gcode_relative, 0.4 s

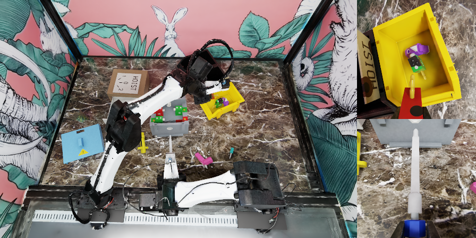R 107 38 72, 76 6 -65, 7 -100 0, 21. L 412 -114 138, 29 -52 -80, -96 -14 -26, 20. Camera -97 6 875, 47 1 -88, 2 -100 0

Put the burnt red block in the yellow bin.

T1 G91 G1 X0.0 Y0.0 Z0.0 A0.0 B0.0 C0.0 S0.0
T2 G91 G1 X2.9 Y-4.8 Z-16.9 A0.1 B-0.1 C0.1 S0.0
